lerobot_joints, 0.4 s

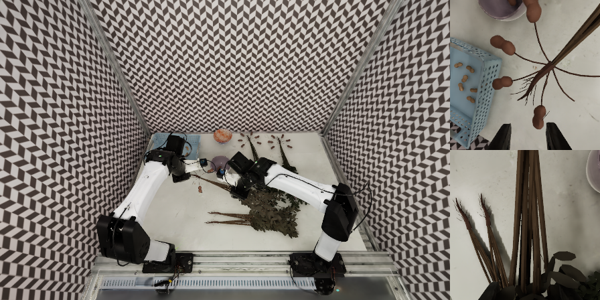R joints 50 102 88 -56 -6 -18, 251 23 149, 13 32 -94, 93 -37 0, 51. L joints -11 81 75 -61 0 65, 322 245 190, 37 -8 -93, -91 -25 -34, 33. Camera -115 55 888, 63 2 -78, 0 -100 -2
{"right_j1.pos": 50.3, "right_j2.pos": 102.4, "right_j3.pos": 88.2, "right_j4.pos": -55.6, "right_j5.pos": -5.9, "right_j6.pos": -17.5, "right_grip.pos": 54, "left_j1.pos": -11.0, "left_j2.pos": 81.5, "left_j3.pos": 75.4, "left_j4.pos": -60.9, "left_j5.pos": 0.2, "left_j6.pos": 65.4, "left_grip.pos": 34}

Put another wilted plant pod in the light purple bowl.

{"right_j1.pos": 50.3, "right_j2.pos": 102.4, "right_j3.pos": 88.2, "right_j4.pos": -55.6, "right_j5.pos": -5.9, "right_j6.pos": -17.5, "right_grip.pos": 50, "left_j1.pos": -8.7, "left_j2.pos": 75.4, "left_j3.pos": 67.7, "left_j4.pos": -55.4, "left_j5.pos": 1.6, "left_j6.pos": 72.1, "left_grip.pos": 35}
